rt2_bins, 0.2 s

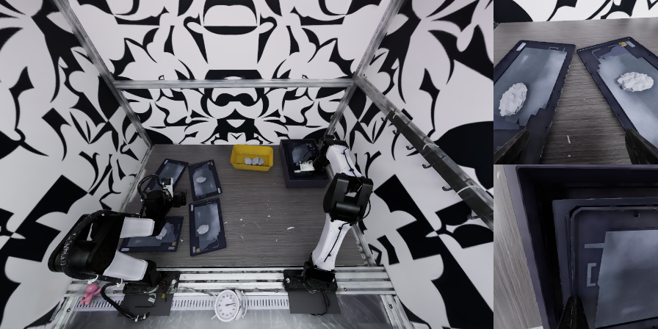R 442 -391 96, 16 7 -99, 99 -2 15, 3. L 374 295 52, 88 -3 -47, -4 -100 -2, 94. Camera -49 -55 801, 62 -1 -78, -1 -100 1

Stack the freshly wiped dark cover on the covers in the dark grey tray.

0 129 129 128 130 127 133 212 128 128 128 128 128 128 0
